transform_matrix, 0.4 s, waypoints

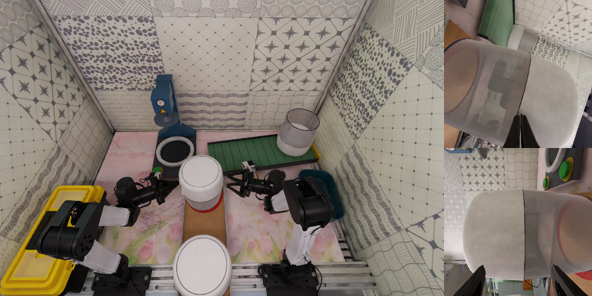R 315 -95 150, 20 98 1, -1 2 -100, 73. L 308 130 147, 44 -90 -7, 33 9 94, 3. Camera -110 -44 889, 63 -2 -77, -2 -100 1
right matrix: 0.980 -0.014 0.196 0.315 -0.196 0.016 0.980 -0.095 -0.016 -1.000 0.013 0.150; gripper: 0.073
left matrix: 0.835 0.334 0.437 0.308 0.434 0.086 -0.897 0.130 -0.337 0.939 -0.073 0.147; gripper: 0.003

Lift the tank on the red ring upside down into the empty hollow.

right matrix: 0.981 -0.017 0.193 0.313 -0.193 0.015 0.981 -0.094 -0.020 -1.000 0.011 0.149; gripper: 0.074
left matrix: 0.839 0.325 0.437 0.308 0.434 0.088 -0.897 0.130 -0.330 0.942 -0.067 0.149
